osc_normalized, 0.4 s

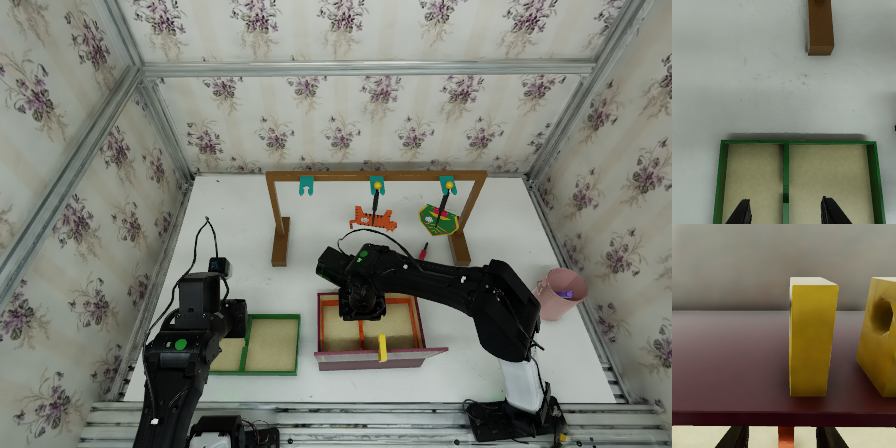R 246 3 63, 5 -1 -100, -8 -100 0, 38. L 238 281 181, 63 -6 -78, -10 -100 0, 38. Camera -109 95 891, 61 -6 -79, -10 -99 0

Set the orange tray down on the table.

[-0.002, -0.003, 0.000, 0.000, 0.000, 0.000, 0.21, 0.000, 0.000, 0.000, 0.000, 0.000, 0.000, 0.21]
